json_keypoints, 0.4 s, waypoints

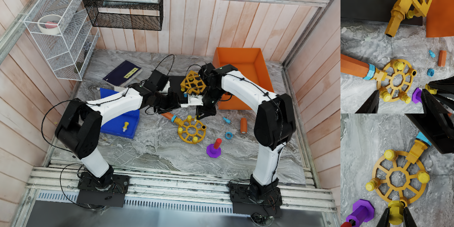R 286 -65 113, -18 31 -93, 98 5 -18, 18. L 316 38 127, 29 -56 -77, 1 -81 59, 51. Camera -186 33 894, 52 3 -85, 7 -100 1
{"right": {"points": [308.1, -102.5, 225.1, 267.4, -66.3, 116.6, 304.7, -64.4, 109.9]}, "left": {"points": [281.1, 105.3, 220.1, 316.7, 9.2, 148.1, 316.0, 66.7, 106.3]}}

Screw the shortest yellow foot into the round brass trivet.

{"right": {"points": [291.7, -101.8, 201.9, 273.1, -104.3, 82.3, 296.1, -82.3, 82.5]}, "left": {"points": [316.6, 99.5, 203.2, 348.9, 38.0, 98.9, 301.7, 89.1, 79.2]}}
